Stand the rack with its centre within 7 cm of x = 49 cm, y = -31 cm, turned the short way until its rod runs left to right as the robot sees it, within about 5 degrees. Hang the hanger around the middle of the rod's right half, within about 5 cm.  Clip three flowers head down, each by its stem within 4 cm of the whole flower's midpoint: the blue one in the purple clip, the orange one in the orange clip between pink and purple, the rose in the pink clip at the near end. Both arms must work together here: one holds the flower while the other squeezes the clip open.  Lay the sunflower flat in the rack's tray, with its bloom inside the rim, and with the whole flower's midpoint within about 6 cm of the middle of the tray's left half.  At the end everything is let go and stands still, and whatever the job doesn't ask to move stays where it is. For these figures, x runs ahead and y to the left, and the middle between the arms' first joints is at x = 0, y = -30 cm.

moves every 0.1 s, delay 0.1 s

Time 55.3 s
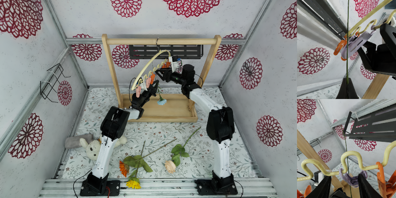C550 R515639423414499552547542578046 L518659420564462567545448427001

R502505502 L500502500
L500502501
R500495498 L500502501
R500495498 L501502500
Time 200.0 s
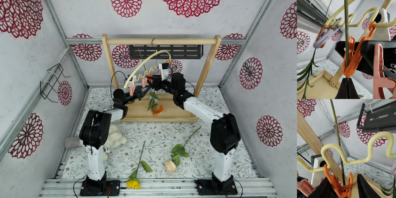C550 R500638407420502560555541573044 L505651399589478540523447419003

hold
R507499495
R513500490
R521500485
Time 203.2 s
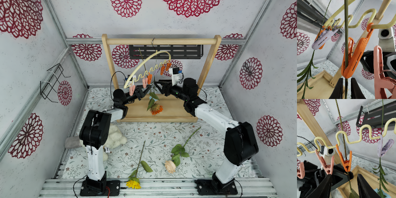C550 R513637396419502559554542573044 L504650399589477539523448418026

L500504501
L501506502
L501506502497500501500
L489510498497497501500
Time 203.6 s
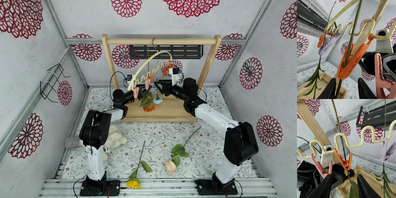C550 R513637396419502559554541573044 L504649399589475539522449417037

L478513494497494501500
R494493493503501499500 L465515490497491502500
R489486486505501497500 L456508487500490502500
R488483484505502497500 L457500490503490502500
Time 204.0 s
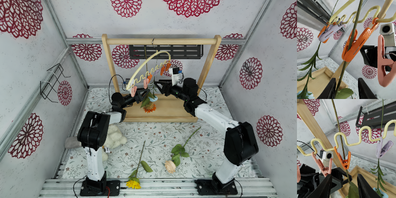C550 R513637396420502560555540573044 L500655396588479544526444422037

R484475476507502496500 L464505484502489507500
R485466472509503495500 L472515478499488513500
R490468477508503497500 L481516480498490512500
R490466476508503496500 L482522481496489515500
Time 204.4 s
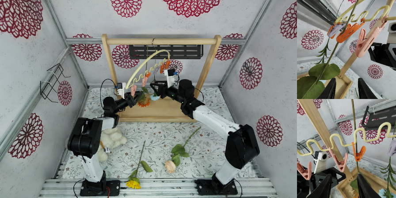C550 R506634390420503560558534574044 L489656390584484553537446425037

R489468476508504495500 L481532481493488518500
R485467472508504494500 L481543476489486522495
R483464468509504494500 L482544473489486523494
R492472477507504496500 L486546472488487524495
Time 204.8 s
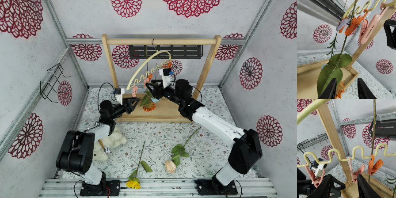C550 R500626383422502562560525576044 L485660382579499562553450432034

R500481488504504497500 L489551471485488525500
R506491496502504498500 L494554468484489526500
R505494498 L495554466483490527500
R504492497 L495555465482490527500
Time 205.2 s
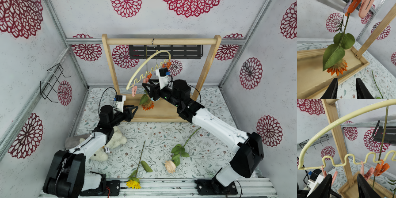C550 R498623379423502564563519575044 L483668372569520569570458442031

R504491496 L495554464482490527500
R504490496 L495554463482490527494
R503489496 L495553462482489528494
R502491497 L494550462482489528495
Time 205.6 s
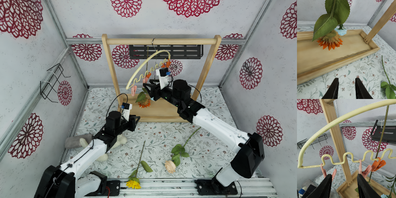C550 R499622379424503565564519574044 L486678361557543570582469452027

R500496498 L493547462483489528500
L492540463484488528500
R499502501 L492532464486487527500
R499502501 L493527466487487526500
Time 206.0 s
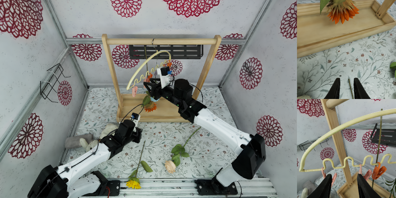C550 R499620379424501565564519575044 L490689347540566564590485459024

R499502501 L491530465486486527500
R499502501 L489530464486486528500
R499502501 L488528462487486528500
R499502501 L484519475492488522500
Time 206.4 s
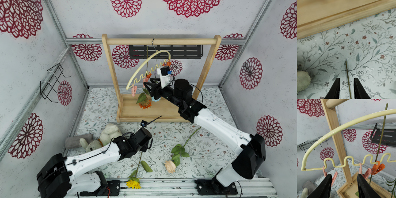C550 R499620379424501565564519575044 L494696336520580557593502464024

R499502501 L482516477493488521500
R499502501 L483513478494489520500
R499502501 L487513476494491520500
R499502501 L486511481495493516500
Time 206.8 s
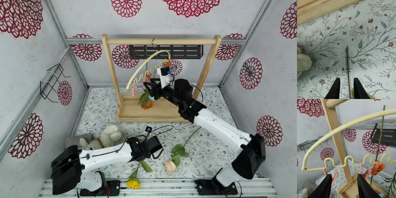C550 R499620379424501565564519575044 L495700328502586552594515470024

R499502501 L483508485496493515500
R499502501 L483506487496494514500
R499502501 L487506487496495514500
R499502500 L487506488497496514500
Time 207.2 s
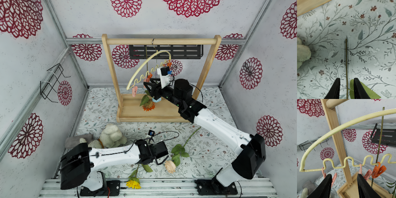C550 R499620379424501565564519575044 L495702323493587548594522474024

R499502500 L486506489497496513500
L485506489497496513500
L485505490497497513500
L486505490497497513500
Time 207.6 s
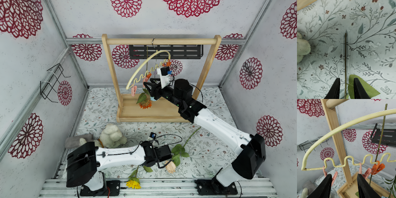C550 R499620379424501565564519575044 L496703320487588546593527475024

R500502501 L486504493498497511500
R500502501 L486503495498498510500
L485502497498498509500
L486502497498499509500
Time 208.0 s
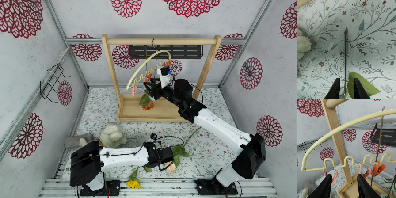C550 R499620379424501565564519575044 L496703319484588545593529476024

L486503497498499509500
L486503497498499508500
L488502498499499507500
L491501499499499505500
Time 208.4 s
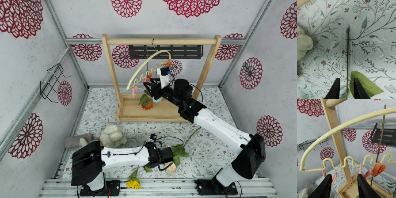C550 R499620379424501565564519574044 L494704318480588544592532476024

L494500499500500503500
L497500500
hold
hold
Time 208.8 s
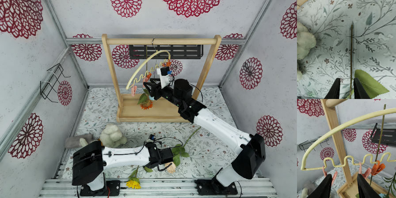C550 R499620379424501565564519574044 L492704318477587543590535476024

hold
hold
hold
hold
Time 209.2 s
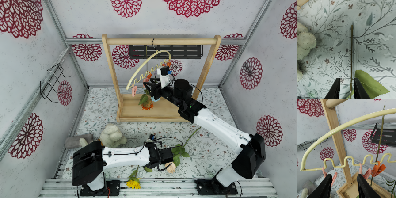C550 R499620379424501565564519575044 L492704318477587543590536477024

hold
hold
hold
hold
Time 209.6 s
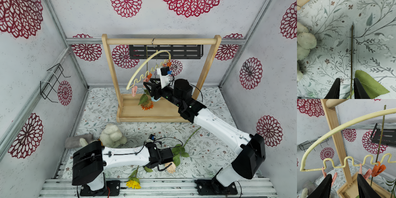C550 R499620379424501565564519575044 L492704318477587544590536477024

hold
hold
hold
hold
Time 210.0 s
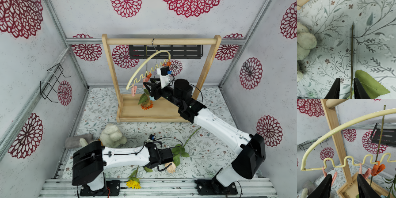C550 R499620379424501565564519575044 L492704318477587544590536477024

hold
hold
hold
hold
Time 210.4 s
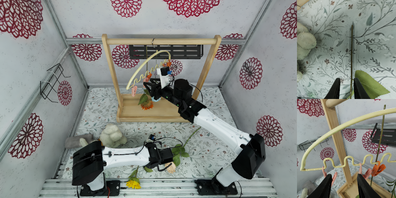C550 R499620379424501565564519575044 L492704318477587544590536477024

hold
hold
hold
hold
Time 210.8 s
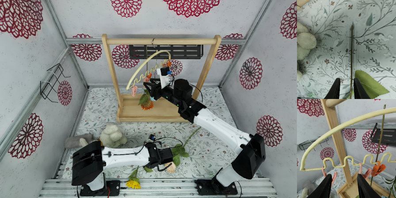C550 R499620379424501565564519574044 L492704318477587544590536477024

hold
hold
hold
hold
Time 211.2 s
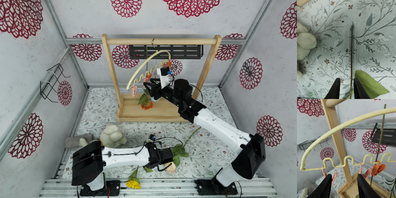C550 R499620379424501565564519574044 L492704318477587544590536477024

hold
hold
hold
hold
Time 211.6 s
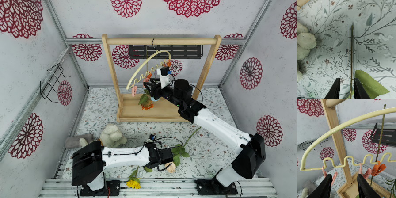C550 R499620379424501565564519574044 L492704318477587544590536477024

hold
hold
hold
hold
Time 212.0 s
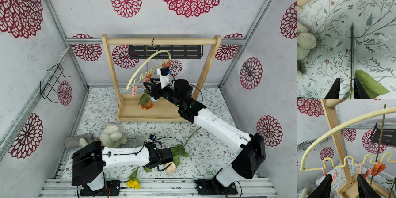C550 R499620379424501565564519574044 L492704318477587544590536477024

hold
hold
hold
hold
hold
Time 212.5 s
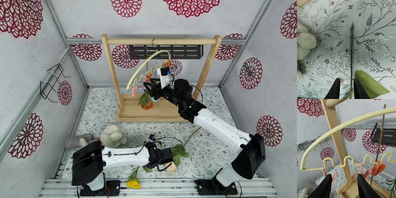C550 R499620379424501565564519574044 L492704318477587544590536477024

hold
hold
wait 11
R497500505501498500495
R494500509501496499495
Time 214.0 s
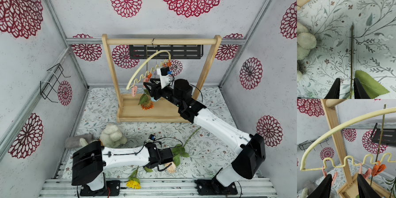C550 R499620379424501565564519575043 L492704318477587544590536477024

R492500512502495499500
R495495509502497499500
R497488506504497500500
R497484504505497501500
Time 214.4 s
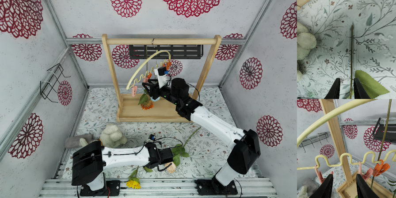C550 R497625382422504562562519576040 L492704318477587544590536477024

R496486506504497500500
R496490508504497500500
R496491508504497499500
R497491506503497499500
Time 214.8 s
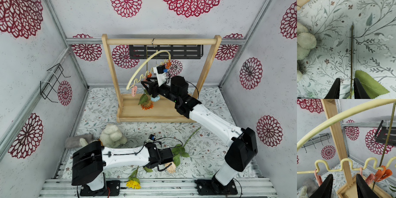C550 R495623384420503560559517579040 L492704318477587544590536477024

R499489503503498500500
R500489501
R501490500
R501491501
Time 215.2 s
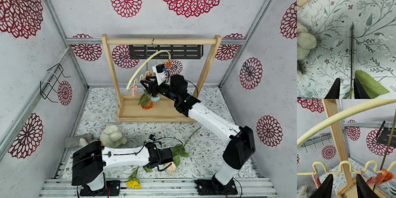C550 R495623385419502558558517580040 L492704318477587544590536477024

R501491501
R501492501
R501497501
hold
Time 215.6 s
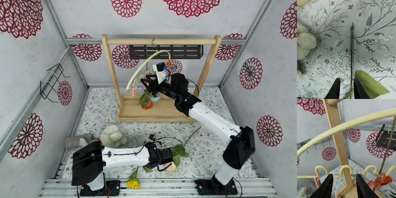C550 R495620385419500558558515580040 L492704318477587544590536477024

R500503501
R500502500
hold
hold
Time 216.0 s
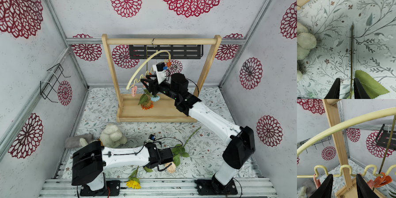C550 R495621385419501558558515580040 L492704318477587544590536477024

hold
R497499503
R494499506
R491499508
R490500507
R491500505
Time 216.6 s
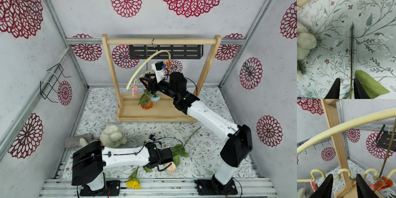C550 R493621387419501558558515580040 L492704318477587544590536477024

R492500504
R492499504
R492499504
R492499503
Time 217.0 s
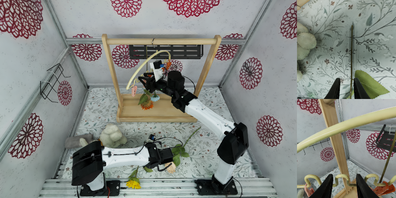C550 R492621390419501558558515580040 L492704318477587544590536477024

R494500501
R495500499
R496500498500500500461
R496499498500500500461
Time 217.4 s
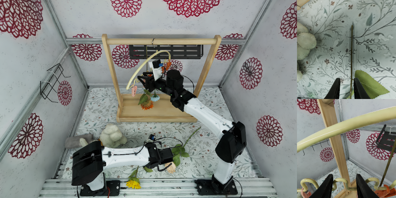C550 R491621391419501558558515580031 L492704318477587544590536477024

R497499499500501500478
R497499498500501500478
R497499498500501501478
R497499498
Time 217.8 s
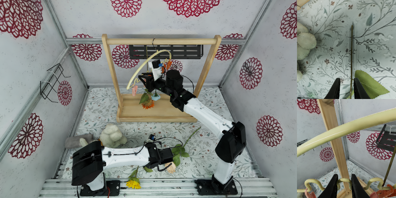C550 R491621391419502559558515580023 L492704318477587544590536477024

R498499498
R498499499
R499499499
hold
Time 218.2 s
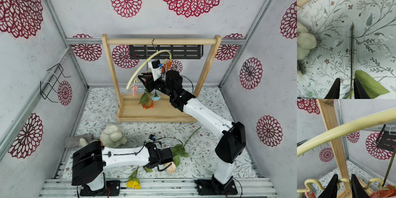C550 R490621391420502559559515579023 L492704318477587544590536477024

R506498499
R513496499
R525496499
R535496498
R545496497
R549496499
R549495499
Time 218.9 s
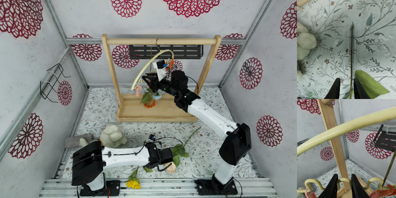C550 R497621390418501558557515581023 L492704318477587544590536477024

R547495497
R547495497
R548494497
R547494496
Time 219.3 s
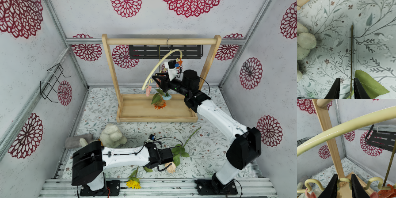C550 R510621391418502558557515581023 L492704318477587544590536477024

R545494495
R534495495
R530495495
R527495495
